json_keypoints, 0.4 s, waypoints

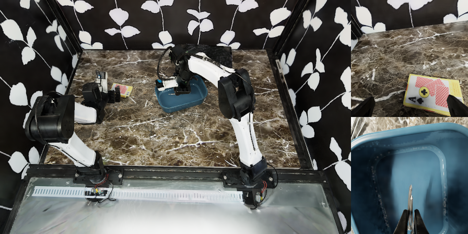R 381 -13 72, 5 24 -97, 98 18 10, 5. L 403 324 81, 92 4 -40, -1 -99 -12, 95. Camera -193 -35 842, 50 3 -87, 3 -100 -2
{"right": {"points": [374.2, -41.9, 188.7, 368.2, -14.8, 71.2, 393.1, -10.3, 73.8]}, "left": {"points": [293.0, 319.2, 128.6, 402.1, 266.7, 73.5, 403.7, 380.5, 87.7]}}

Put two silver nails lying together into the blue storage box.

{"right": {"points": [389.0, -34.9, 147.8, 371.0, -14.9, 30.4, 389.9, -8.3, 30.4]}, "left": {"points": [293.1, 319.2, 128.7, 402.2, 266.7, 73.6, 403.8, 380.4, 87.8]}}
